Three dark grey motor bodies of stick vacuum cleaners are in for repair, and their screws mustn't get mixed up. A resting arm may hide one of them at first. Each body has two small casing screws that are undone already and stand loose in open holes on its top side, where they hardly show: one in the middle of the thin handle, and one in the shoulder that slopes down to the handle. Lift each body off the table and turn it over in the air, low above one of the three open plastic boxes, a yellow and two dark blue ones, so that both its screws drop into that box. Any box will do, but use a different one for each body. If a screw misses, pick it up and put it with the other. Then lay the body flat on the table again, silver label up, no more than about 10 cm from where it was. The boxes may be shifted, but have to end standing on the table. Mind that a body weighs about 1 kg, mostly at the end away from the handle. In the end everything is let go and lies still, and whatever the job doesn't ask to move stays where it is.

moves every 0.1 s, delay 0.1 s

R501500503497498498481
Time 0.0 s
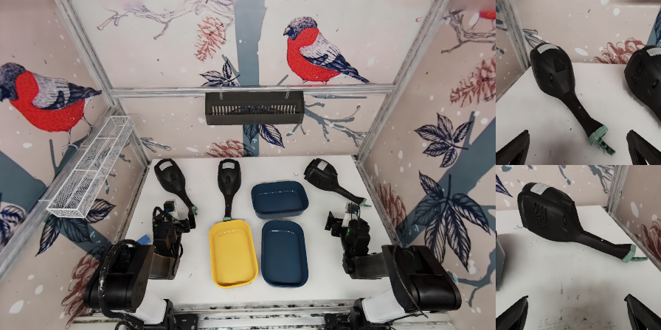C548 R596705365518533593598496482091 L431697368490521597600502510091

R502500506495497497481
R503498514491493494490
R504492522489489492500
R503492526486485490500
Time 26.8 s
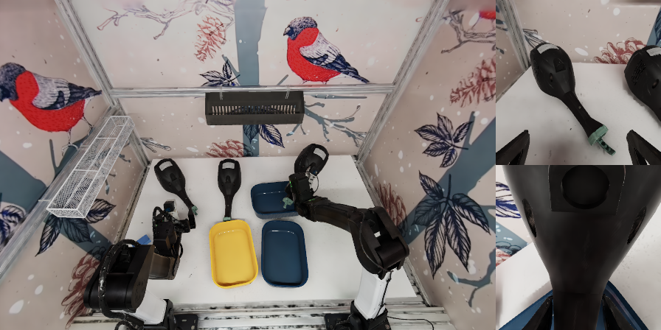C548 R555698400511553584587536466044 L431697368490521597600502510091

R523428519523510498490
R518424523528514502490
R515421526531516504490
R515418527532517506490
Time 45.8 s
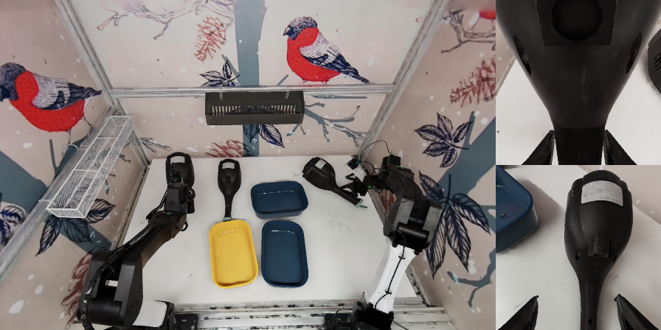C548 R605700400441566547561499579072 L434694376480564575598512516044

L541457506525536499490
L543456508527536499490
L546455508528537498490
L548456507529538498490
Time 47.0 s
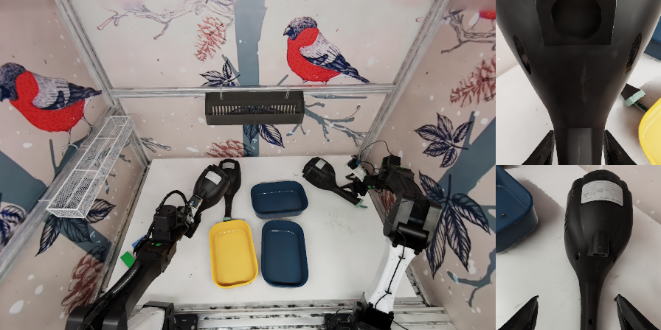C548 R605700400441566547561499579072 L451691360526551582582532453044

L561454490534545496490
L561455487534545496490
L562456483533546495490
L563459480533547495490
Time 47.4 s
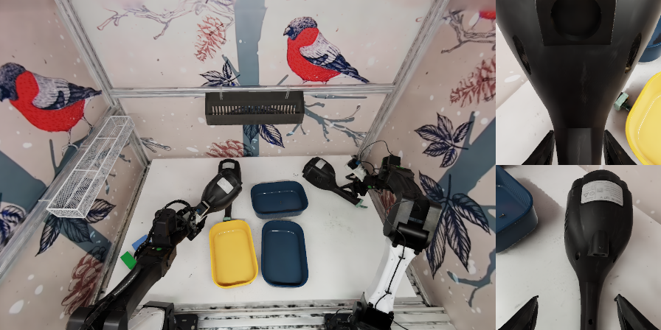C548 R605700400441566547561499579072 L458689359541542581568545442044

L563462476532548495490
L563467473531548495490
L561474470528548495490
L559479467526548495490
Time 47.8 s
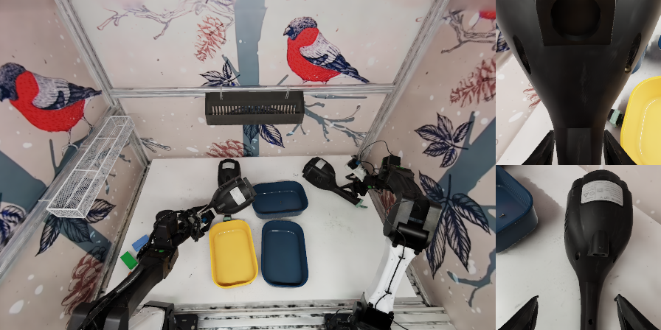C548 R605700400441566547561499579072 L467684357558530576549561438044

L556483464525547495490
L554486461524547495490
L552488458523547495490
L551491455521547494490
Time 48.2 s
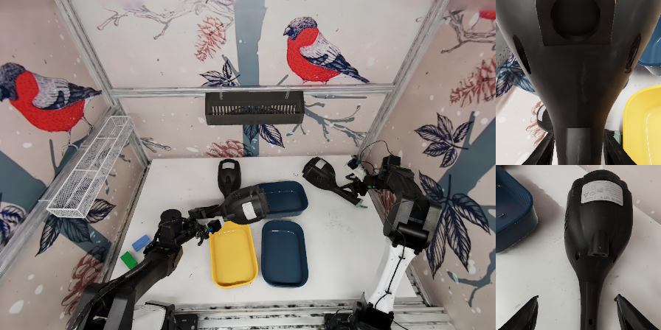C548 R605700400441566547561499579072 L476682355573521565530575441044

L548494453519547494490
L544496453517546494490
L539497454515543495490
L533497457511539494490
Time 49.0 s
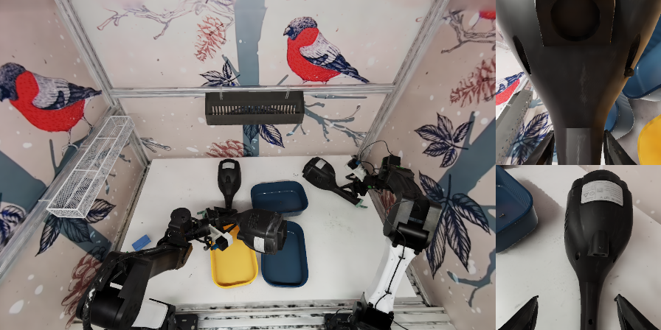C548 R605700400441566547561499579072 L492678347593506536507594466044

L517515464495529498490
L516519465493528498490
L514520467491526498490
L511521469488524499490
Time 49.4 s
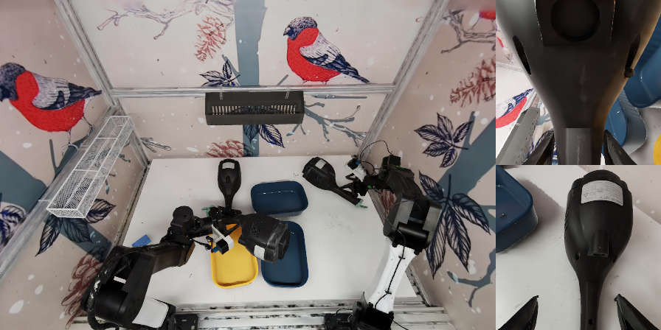C548 R605700400441566547561499579072 L495676345596502527504597476044

L508521470486521499490
L506522472484520500490
L505524473483519500490
L505525473482519500490
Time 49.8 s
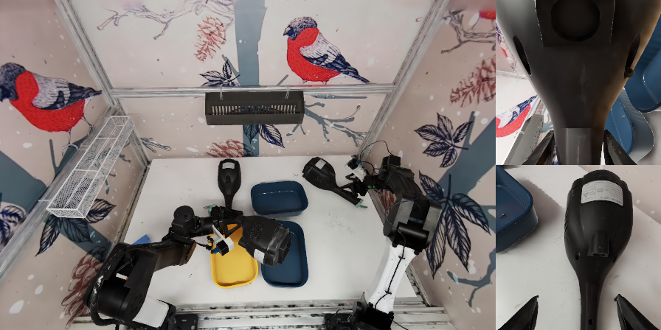C548 R605700400441566547561499579072 L496675344597501523504598481044

L505525474481518500490
L505523475481517500490
L504519476483515500490
L503512477486514500490
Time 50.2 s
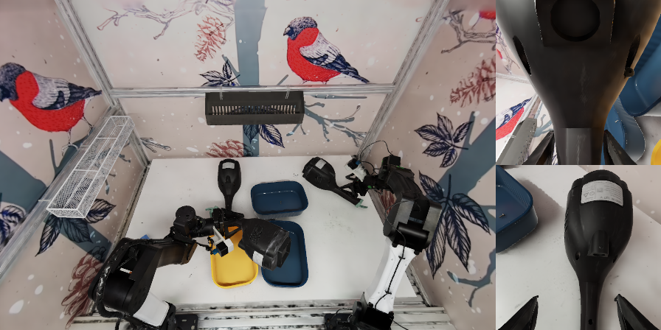C548 R605700400441566547561499579072 L497679343598502518502597475044

L502508479490512499490
L501506480492511499490
L501506483494509500490
L500505487496507500490
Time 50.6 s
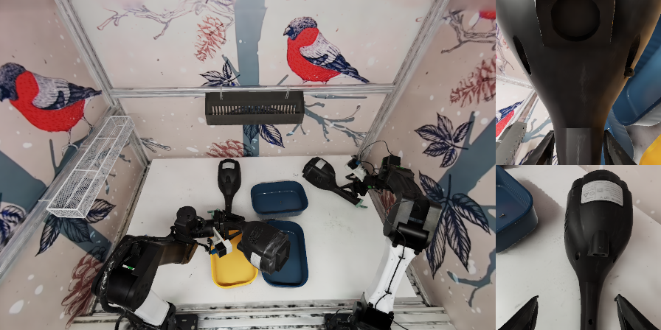C548 R605700400441566547561499579072 L498680340599502512502595468044

L500504491498505501490
L500503495
L500503498
L500503501
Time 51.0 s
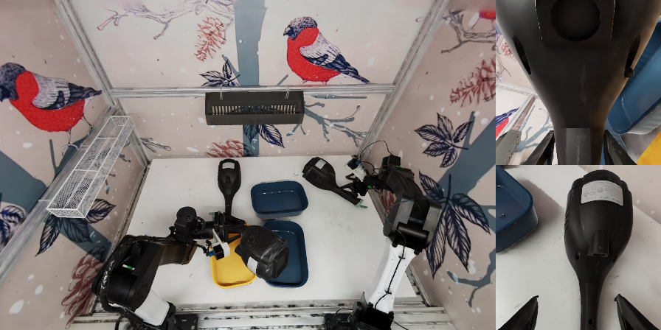C548 R605700400441566547561499579072 L498680337600502506500594466044

L499503501
L500502501
hold
hold
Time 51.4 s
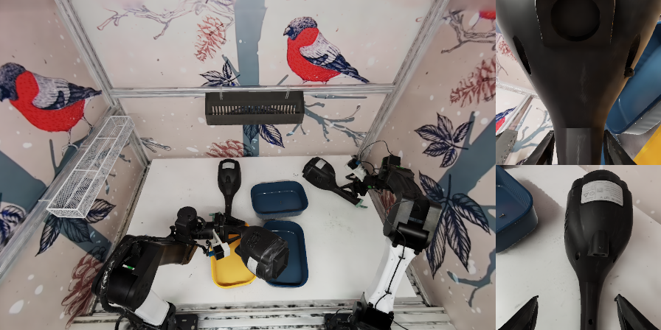C548 R605700400441566547561499579072 L498681337600503506499593464044

L500499502
L500498501
L500498501
L500498500
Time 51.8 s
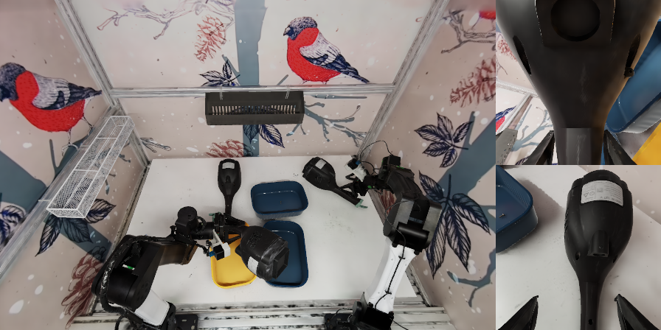C548 R605700400441566547561499579072 L498682337600504506499593464044

L500498500
L500498500
L500498500
L500497499505501499490
L500497499509502499490
L501496498517503498490
L502495497523504498490
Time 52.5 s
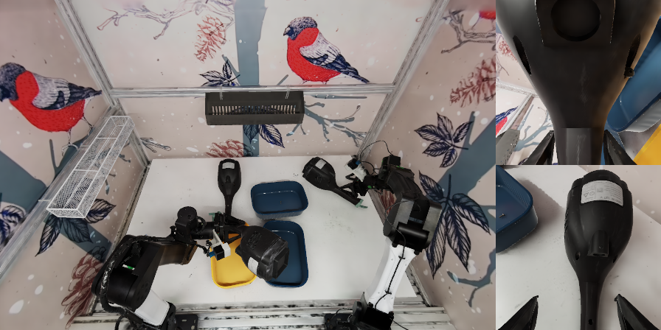C548 R605700400441566547561499579072 L498681338600503507499595468044

L502494496527506498490
L502496495527507498490
L502497495526506498490
L502496497525505498490
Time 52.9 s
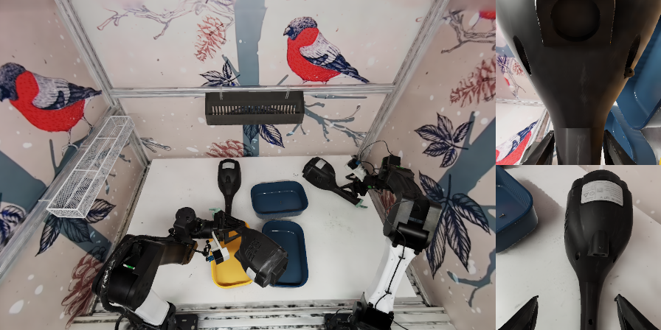C548 R605700400441566547561499579072 L498678336600500504500599490044

L502497500521503498490
L502498502516502498490
L502500505511500499490
L502502507507499499490
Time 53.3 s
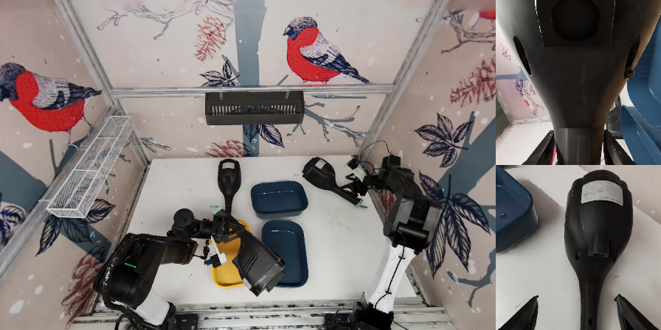C548 R605700400441566547561499579072 L498675332600497495504598517044

L502503510504497500490
L502503511502497500490
L502504513501496500490
L502503513500496500490
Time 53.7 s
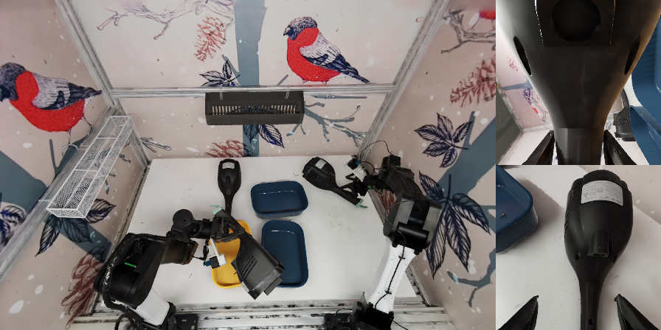C548 R605700400441566547561499579072 L498674331600496491506596526044

L502503514500495500490
L502503514499495500490
L502503514499495500490
L503502514499495500490
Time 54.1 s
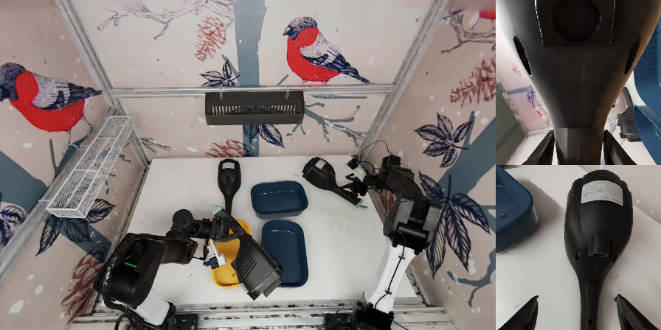C548 R605700400441566547561499579072 L498674330599496490507595530044

L503502514499495500490
L503502514499494500490
L502501514500494500490
L502501514500494499490
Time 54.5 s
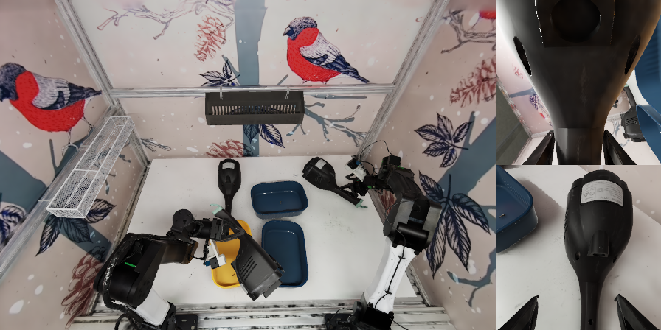C548 R605700400441566547561499579072 L498674330599496489507594533044

L502500514500494499490
L502499514500494499490
L502500514499494500490
L502500514499494500490
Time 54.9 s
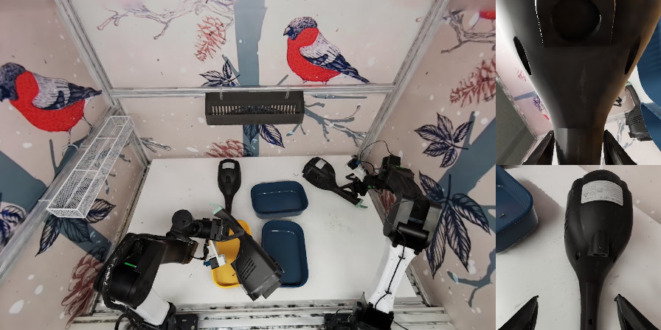C548 R605700400441566547561499579072 L498673330599496488508592538044

L502500514499494500490
L502499514499494499490
L502499515499494499490
L502498515500494499490
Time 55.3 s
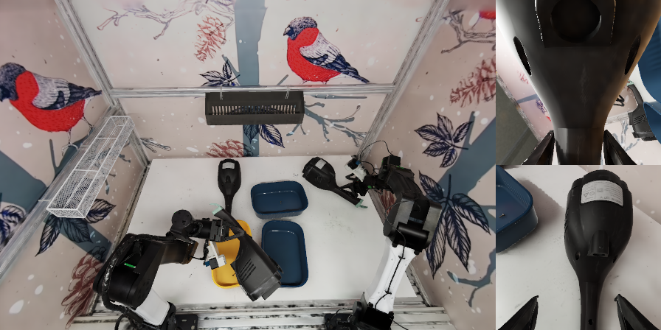C548 R605700400441566547561499579072 L498672329599496487509590542044

L502498515499494499490
L502498516499493499490
L503498516500493499490
L503497516500493499490
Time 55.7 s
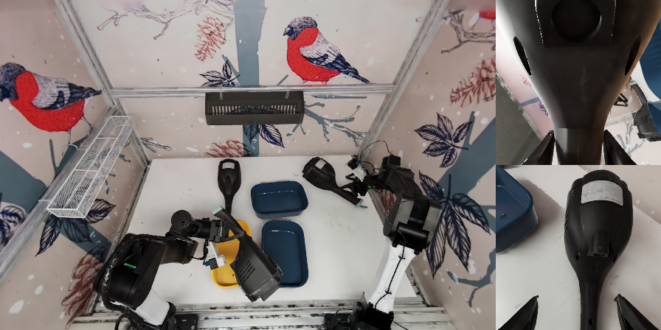C548 R605700400441566547561499579072 L498672328599496486510589545044

L503496516500493499490
L502496516500493499490
L502497516500492499490
L502497516500492499490
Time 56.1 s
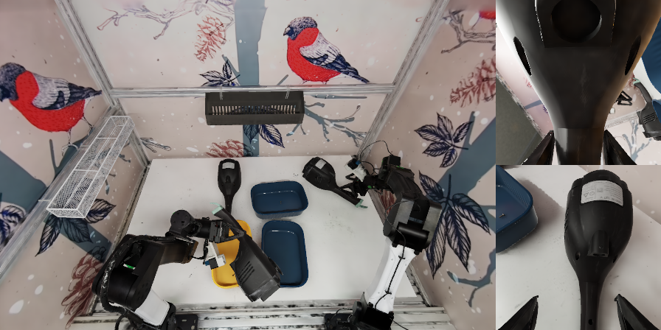C548 R605700400441566547561499579072 L498671328599496484511586549044

L502497516500492499490
L503497516499492499490
L503496516500493498490
L503495516501493498490
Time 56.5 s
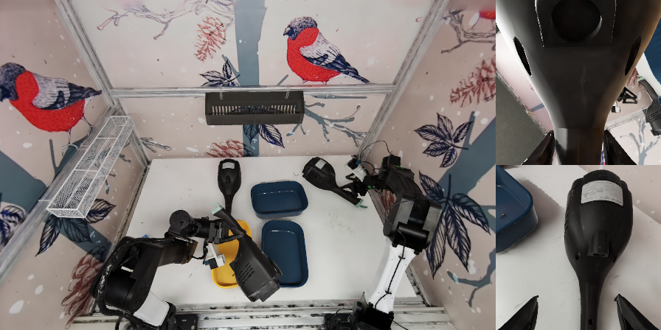C548 R605700400441566547561499579072 L498669327599496484513583554044

L503491515505493497490
L503488515507492497490
L503484514510492496490
L502482514512492496490
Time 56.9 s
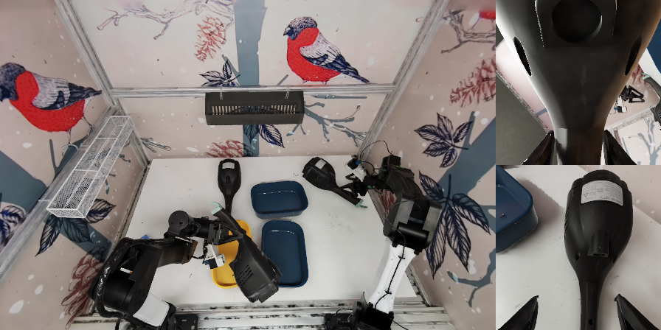C548 R605700400441566547561499579072 L498667326598496481515578561044

L503485516509492496490
L503488518506491496490
L504492521501490497490
L504494522499490497490
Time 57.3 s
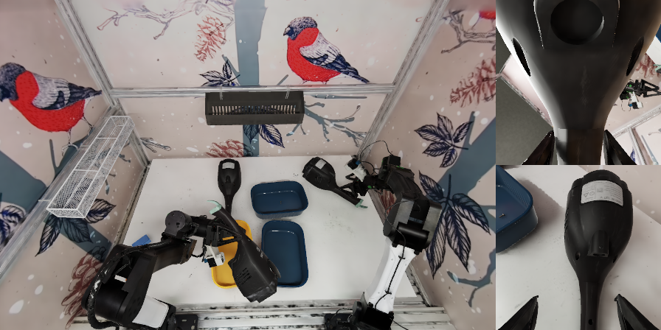C548 R605700400441566547561499579072 L497664324598496479518569571044

L504495522498490497490
L504496523496489497490
L504496523496489497490
L504496523496489497490
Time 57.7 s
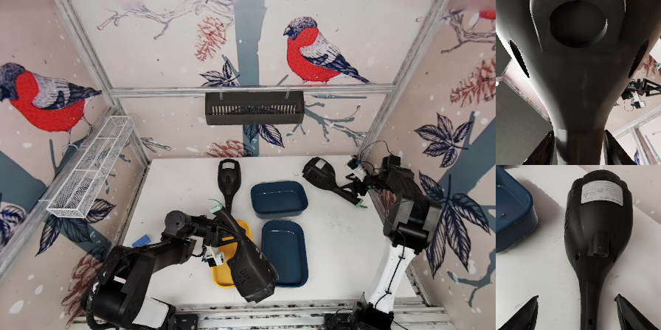C548 R605700400441566547561499579072 L497663323597496478519567572044

L504496523496489497490
L504497522495489497490
L503498520495490497490
L503499517496491498490
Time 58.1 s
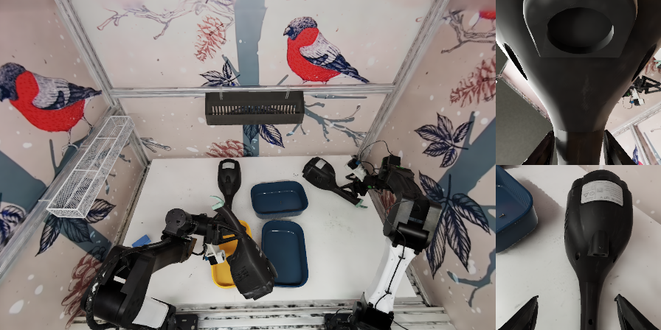C548 R605700400441566547561499579072 L498662325598496480517567572044

L502499513497493498490
L501499508499495498490
L500498503
hold
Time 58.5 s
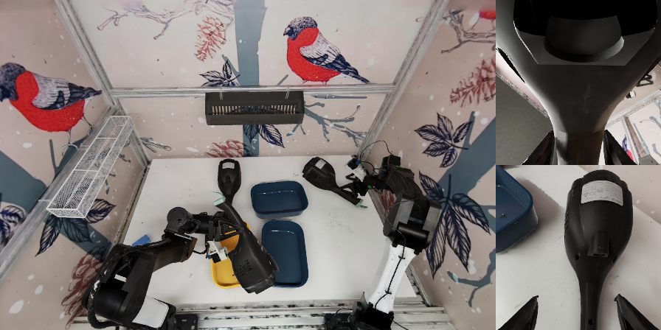C548 R605700400441566547561499579072 L498663329599493488513570570044

L500498497
L499498496
L500499496
L500500496
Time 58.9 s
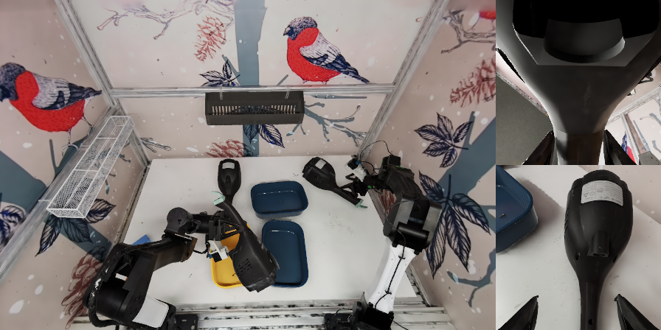C548 R605700400441566547561499579072 L498662330599493489513569571044

L500501497
L500501497
L500502497
L500502498
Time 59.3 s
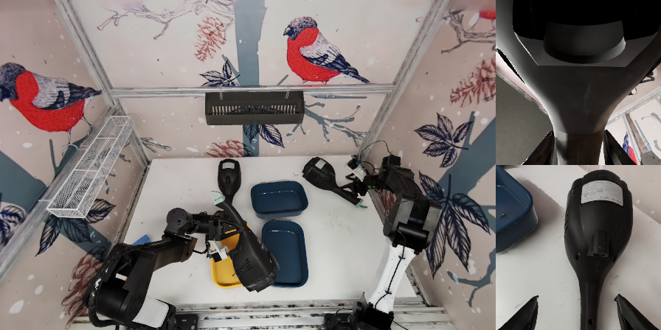C548 R605700400441566547561499579072 L498662330599492489513568572044

L500502498
L500502498
hold
hold
hold
